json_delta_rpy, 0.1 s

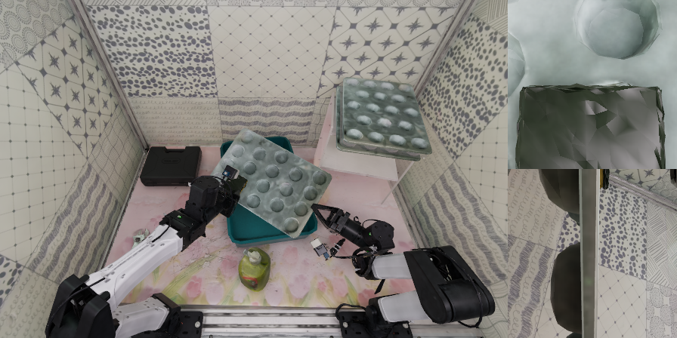R 282 -138 210, 56 82 13, -39 12 91, 4. L 340 127 221, 80 -36 -48, -48 -86 -15, 51. Camera -119 55 884, 64 0 -77, 0 -100 0

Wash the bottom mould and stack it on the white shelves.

{"right": {"grip": 0.00}, "left": {"grip": 0.50}}
